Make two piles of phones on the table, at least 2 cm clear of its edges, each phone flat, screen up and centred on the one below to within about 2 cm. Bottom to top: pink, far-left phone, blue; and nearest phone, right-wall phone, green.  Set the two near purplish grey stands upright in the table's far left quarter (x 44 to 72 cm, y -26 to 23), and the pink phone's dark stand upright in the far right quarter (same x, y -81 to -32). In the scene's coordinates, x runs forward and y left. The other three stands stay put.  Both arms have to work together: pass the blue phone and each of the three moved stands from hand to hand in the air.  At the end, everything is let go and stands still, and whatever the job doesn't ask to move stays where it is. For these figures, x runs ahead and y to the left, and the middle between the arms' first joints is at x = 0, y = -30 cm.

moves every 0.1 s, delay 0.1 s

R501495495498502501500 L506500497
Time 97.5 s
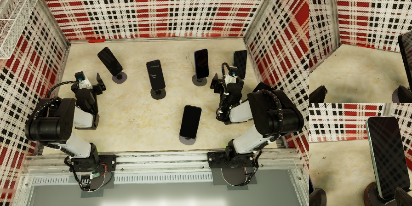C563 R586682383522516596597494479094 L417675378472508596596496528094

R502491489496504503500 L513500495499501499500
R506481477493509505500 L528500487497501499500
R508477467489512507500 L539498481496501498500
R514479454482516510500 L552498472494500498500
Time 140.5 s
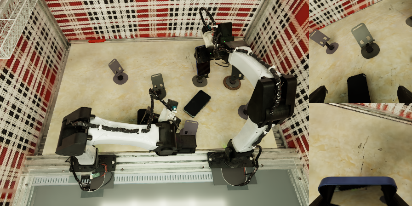C563 R554666405477574563594501534071 L502665327492544589592537490093

R463489464485507507490
R456491456481510508490
R453489452480513509490
R452487450479515510490
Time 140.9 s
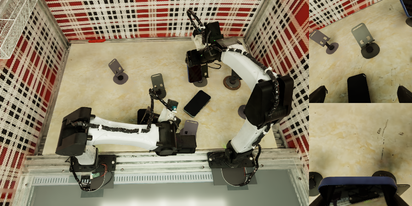C563 R541667393474583549594511531071 L502665327492544589592537490093

R453491448478516510490
R454496447476517509490
R454499446475517508490
R454498448476516508490
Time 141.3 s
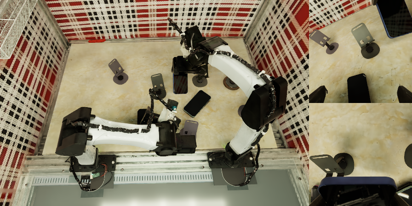C563 R524667377471590532595524517071 L502665327492544589592537490093

R455497449476515508490
R463495457479514507490
R468493465482513506490
R478493475487511505490
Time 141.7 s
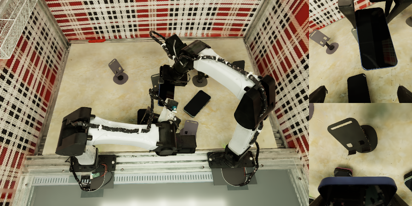C563 R510669361469594514595531502071 L502665327492544589592537490093

R484491482490509504490
R491490489494506503490
R495490494497504502490
R497490497499503501490
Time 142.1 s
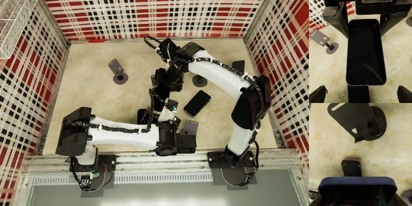C563 R506669356467594507594533492071 L502665327492544589592537490093

R497490498
R498490498
R498490498
R498491499
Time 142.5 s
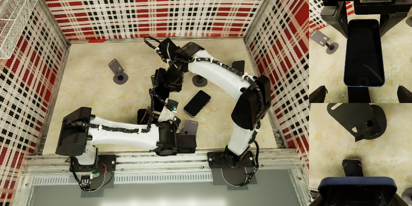C563 R505669356467594507594534490071 L502665327492544589592537490093

R499494499
R500497499
hold
hold
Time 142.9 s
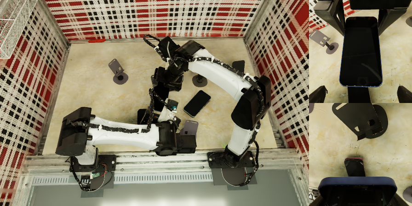C563 R505667355467594507593534489071 L502665327492544589592537490093

hold
hold
L500506507
L499511516499501499500
L499512520
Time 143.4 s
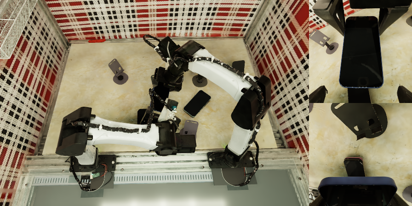C563 R505667355467594507593534489071 L502666328491544589592538490093

L502509519499502497500
L508504512500503495500
L509503508500503496500
L509502507500503496500
